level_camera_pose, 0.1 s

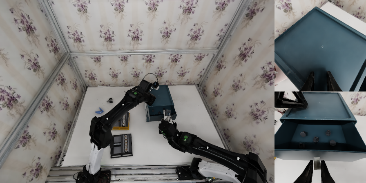R 159 719 387, -8 49 87, 100 0 9, 14. L 95 678 538, 50 71 49, 69 0 -72, 20. Camera 904, -1 75 66, 100 2 0
R540680347492549587600500509014 L524669384550571549569500428020

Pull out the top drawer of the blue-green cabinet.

R542680333492550586600500509005 L521677383548575546570500428020
